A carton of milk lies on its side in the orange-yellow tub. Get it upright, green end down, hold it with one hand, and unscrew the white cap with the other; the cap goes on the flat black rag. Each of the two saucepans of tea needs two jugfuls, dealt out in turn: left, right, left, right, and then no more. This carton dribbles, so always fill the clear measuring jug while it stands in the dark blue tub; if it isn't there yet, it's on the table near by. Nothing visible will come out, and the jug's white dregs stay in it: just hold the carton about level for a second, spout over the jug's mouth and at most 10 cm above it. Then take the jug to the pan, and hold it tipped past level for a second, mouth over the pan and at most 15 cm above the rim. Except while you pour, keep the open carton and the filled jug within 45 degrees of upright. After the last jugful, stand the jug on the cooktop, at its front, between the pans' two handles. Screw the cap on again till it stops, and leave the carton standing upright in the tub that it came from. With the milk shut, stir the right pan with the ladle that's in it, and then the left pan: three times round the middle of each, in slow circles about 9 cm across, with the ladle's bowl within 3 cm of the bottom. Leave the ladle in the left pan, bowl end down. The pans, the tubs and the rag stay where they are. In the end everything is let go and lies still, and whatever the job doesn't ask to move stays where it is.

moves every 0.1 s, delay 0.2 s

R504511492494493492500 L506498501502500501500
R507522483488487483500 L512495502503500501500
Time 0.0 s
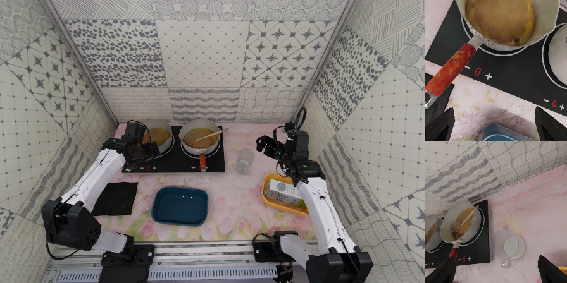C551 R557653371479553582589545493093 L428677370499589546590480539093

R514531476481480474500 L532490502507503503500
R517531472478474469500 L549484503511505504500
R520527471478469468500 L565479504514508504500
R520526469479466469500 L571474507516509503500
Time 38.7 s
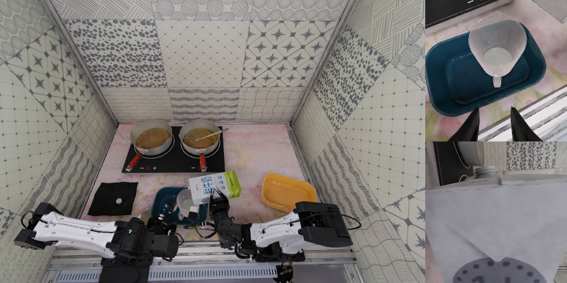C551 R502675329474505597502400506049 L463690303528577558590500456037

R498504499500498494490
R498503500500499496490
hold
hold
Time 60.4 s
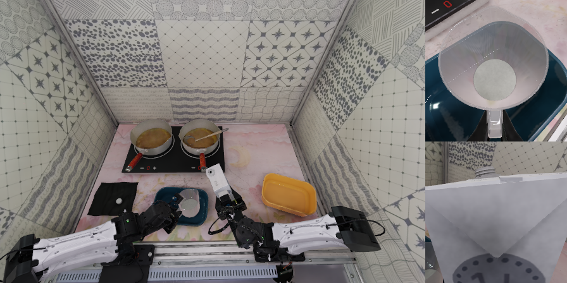C551 R510668327466503594590472533050 L467705317548573549572498431012

L496497499499500503490
L492494497498500505490
L491475496498500506490
L492457495497500506490
L497437500498500502490
L501428503499499499490
L502433510498497497490
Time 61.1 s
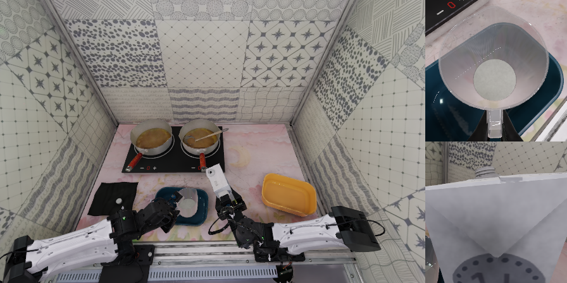C551 R511669327466503594590472533050 L466694316546575547572499431012

L502440517495495496490
L501451532493489495490
L502455540492487492490
L504459551491484490490
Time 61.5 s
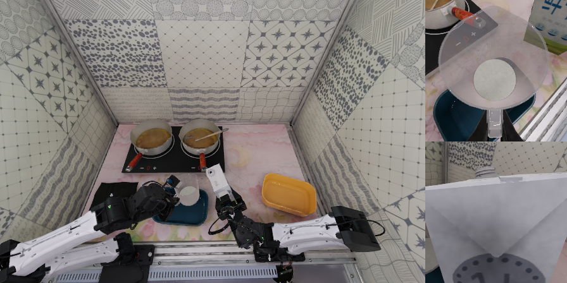C551 R511669327466503594590472533050 L467673323547573550577493436013

L505462558490481488490
L506461563490480486490
L507462564490479485490
L510468565490482485490
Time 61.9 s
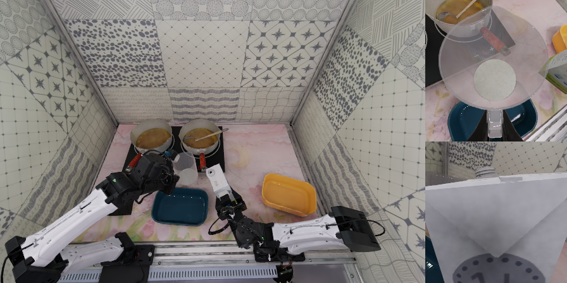C551 R511669327466503594590472533050 L467663343541575552588483456013

L512473565490485485490
L516484565490490486490
L519493565490494486490
L523505563490498486490
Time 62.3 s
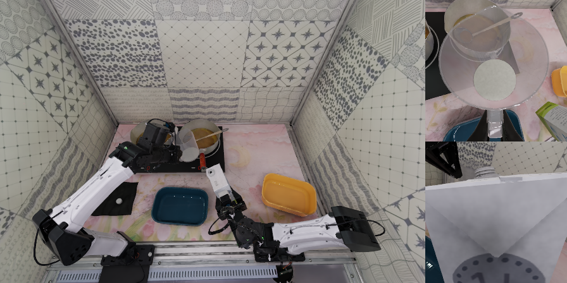C551 R511669327466503594590472533050 L470655366540575553592468475013

L525514561490501486490
L528519558488504484490
L530519556488505482490
L530509545484504474490
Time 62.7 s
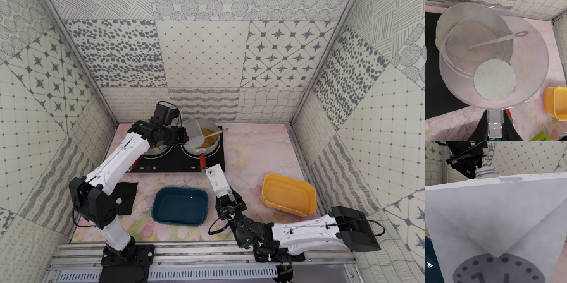C551 R511669327466503594590472533050 L475662387546576545588457482013

L528501531479504468490
L523489517474503460490
L519479510472503455490
L515476507470503453490
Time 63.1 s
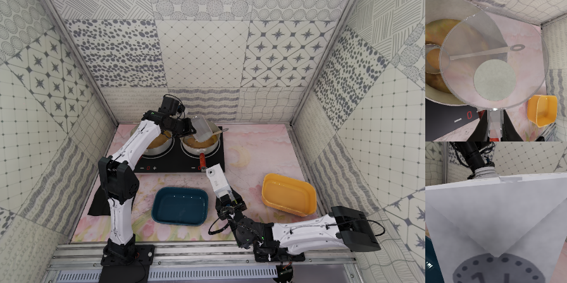C551 R511669327466503594590472533050 L482667402565568533574434491013

L513472510472504451490
L509471511474505451490
L505472509475506452490
L500481504475507457490
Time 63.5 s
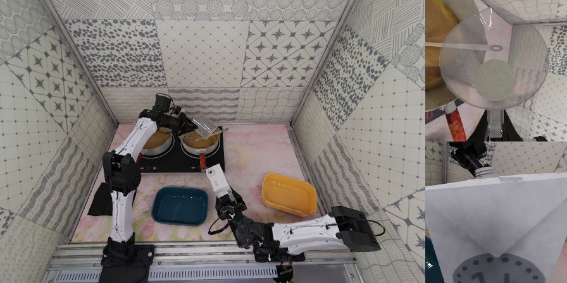C551 R511669327466503594590472533050 L483664406589542520539409515013

L496485500478507462490
L496489498485506472490
L496493497490504481490
L497488498497504488490
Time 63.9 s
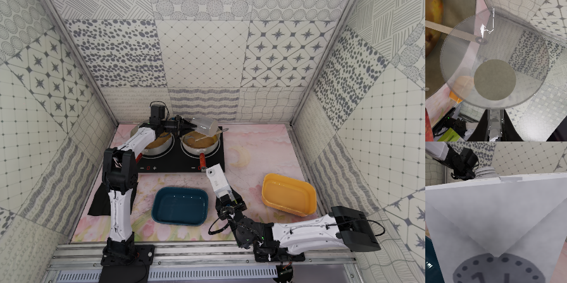C551 R511669327466503594590472533050 L482668408598512514505410543012

L498488499500504493490
L498489500502503496490
L498495500501503497490
L497497500
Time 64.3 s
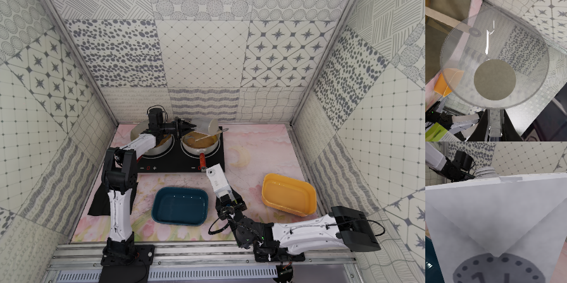C551 R511669327466503594590472533050 L482666408599504513497411546012

L497499500
L498501501
L499502501
hold
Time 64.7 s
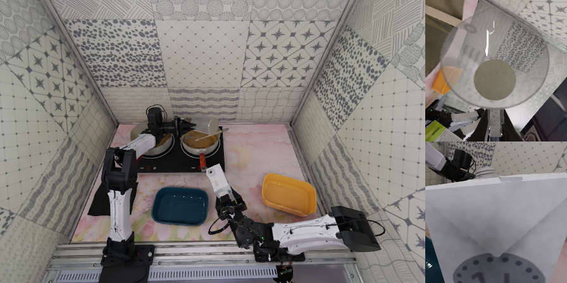C551 R511669327466503594590472533050 L481665408599502511497411545012

hold
L500497501
L500497501
L500497501
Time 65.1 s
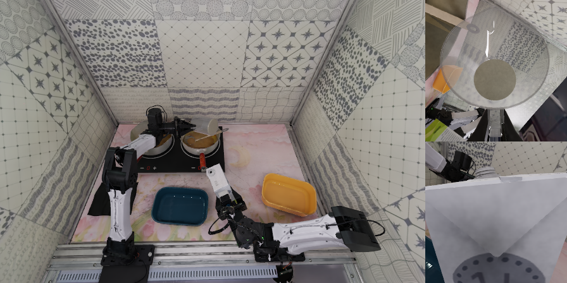C551 R511669327466503594590472533050 L481666408599502511497411546012

L500498501
hold
hold
hold
hold
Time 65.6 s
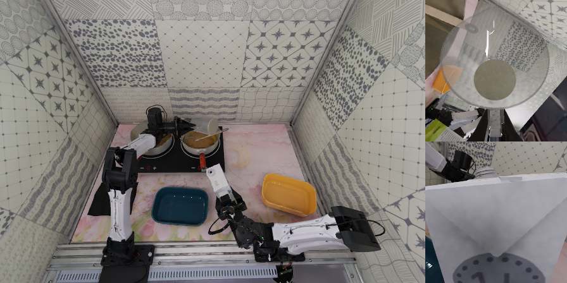C551 R511669327466503594590472533050 L481665408599502511497411546012

L499514496503499511490
L499528491506499522490
L497527486517500539490
L495524480526503552490
L492514482534503560490
L491508483539504566490
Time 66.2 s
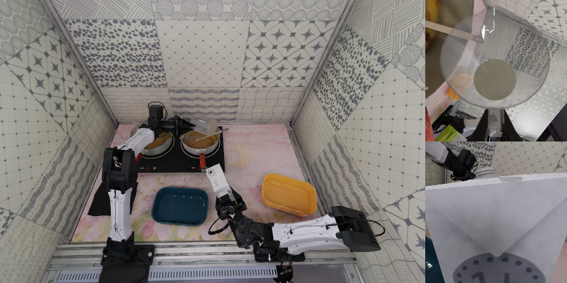C551 R511669327466503594590472533050 L480666410596521516515407533012

L487507480537504567490
L479508479532502564490
L469505465525500557490
L463489453522501550490
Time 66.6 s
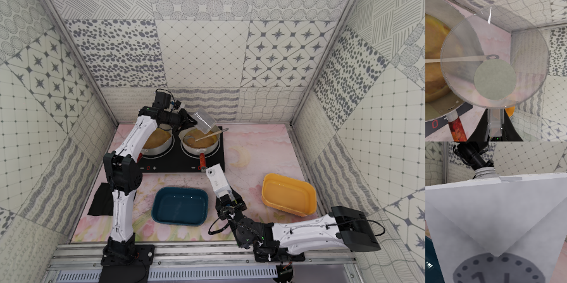C551 R511669327466503594590472533050 L482664407572562531566425496012

L458479434517501541490
L457477424513502536490
L459487419510502531490
L463496420509503528490
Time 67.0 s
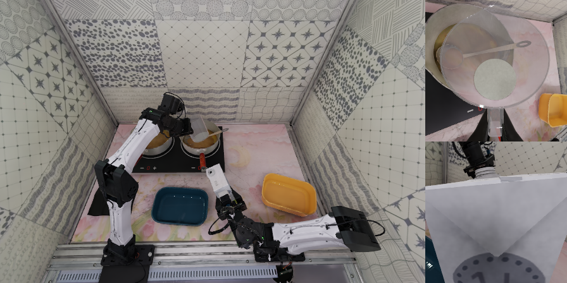C551 R511669327466503594590472533050 L475661390543580542590460483012

L469505422509506523490
L474509424511509519490
L481513427513513513490
L487516431516515508490
